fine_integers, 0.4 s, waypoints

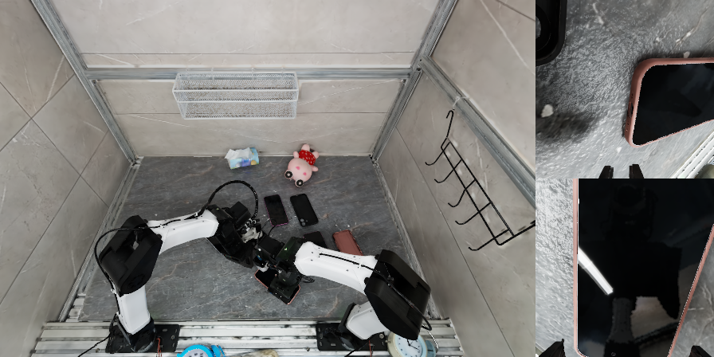R 136 -121 44, 0 0 -100, 83 -55 0, 72. L 207 4 44, -30 -42 -86, -46 -73 51, 12. Camera -117 -57 888, 64 -1 -77, -1 -100 0
13642,-12073,4372,-27630,-14855,-2,7170,20659,380,4405,25193,-7360,-2360,1193

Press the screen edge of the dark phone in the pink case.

13506,-12318,4044,-27706,-14895,192,7124,20657,382,4404,25179,-7361,-2339,1100
